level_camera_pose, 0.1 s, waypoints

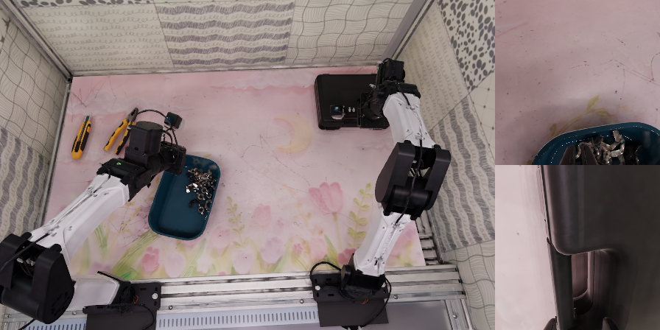R 354 841 508, 1 94 33, 1 -33 94, 33. L -185 793 369, 30 75 58, 92 -7 -39, 6. Camera 924, 0 92 38, 100 0 0
R589710377501594533501467594033 L454698342530575558592493461006

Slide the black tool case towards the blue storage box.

R588716377501594534503466594032 L462700347532580550586497450000
